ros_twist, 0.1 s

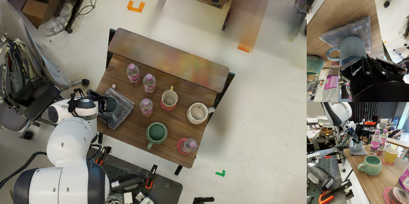R 575 258 92, 52 -21 -83, 50 86 10, 7. Camera 391 -90 1264, 22 10 -97, 40 -91 0

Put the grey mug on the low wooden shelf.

twist: {linear: {x: -0.001, y: -0.001, z: 0.013}, angular: {x: 0.00, y: 0.00, z: 0.00}}
gripper: {position: 0.000}
